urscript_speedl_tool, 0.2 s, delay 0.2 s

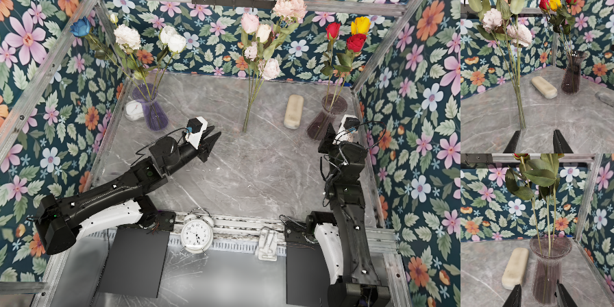R 349 660 443, 16 13 98, 99 1 -16, 31. L -43 662 423, 72 7 69, 69 0 -72, 29. Camera 946, 1 89 46, 100 -1 0

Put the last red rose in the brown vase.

speedl(in_tool([-0.002, 0.001, 0.003, 0.00, 0.00, 0.00]), a=5) # right
rq_move(172) # right
speedl(in_tool([0.000, 0.000, 0.000, 0.00, 0.00, 0.00]), a=5) # left
rq_move(174) # left
